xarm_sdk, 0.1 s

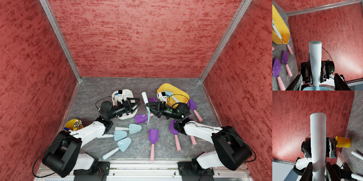R 274 -15 261, 25 96 11, 15 7 -99, 19. L 293 37 268, 40 -91 9, -18 2 98, 51. Camera -125 62 887, 63 -1 -78, 0 -100 2
right.set_servo_cartesian([274.0, -15.1, 260.6, -83.8, -7.4, -15.3])
right.set_gripper_position(175)
left.set_servo_cartesian([292.9, 37.2, 267.6, 84.8, -8.9, 24.3])
left.set_gripper_position(481)

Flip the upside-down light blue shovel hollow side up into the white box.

right.set_gripper_position(0)
left.set_servo_cartesian([311.8, 8.4, 268.1, 85.8, -7.8, 26.2])
left.set_gripper_position(486)
